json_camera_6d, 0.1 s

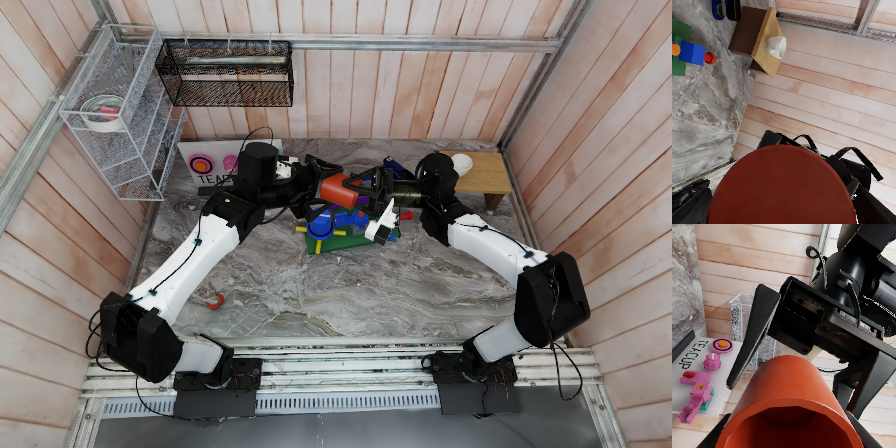R 27 -70 794, -100 -6 3, 0 -40 -92, 66. L -9 -81 796, 84 -17 52, 23 -75 -62, 85. Camera 950, 2 -54 -84
{"right": {"position": [0.027, -0.070, 0.794], "rotation": [-0.065, 0.914, -0.401, -0.004, -0.402, -0.916], "gripper": 0.066}, "left": {"position": [-0.009, -0.081, 0.796], "rotation": [-0.493, -0.637, 0.593, 0.232, -0.753, -0.615], "gripper": 0.085}}

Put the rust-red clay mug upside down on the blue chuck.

{"right": {"position": [0.027, -0.070, 0.794], "rotation": [-0.065, 0.914, -0.401, -0.004, -0.402, -0.916], "gripper": 0.061}, "left": {"position": [-0.009, -0.081, 0.797], "rotation": [-0.494, -0.637, 0.593, 0.232, -0.753, -0.615], "gripper": 0.080}}
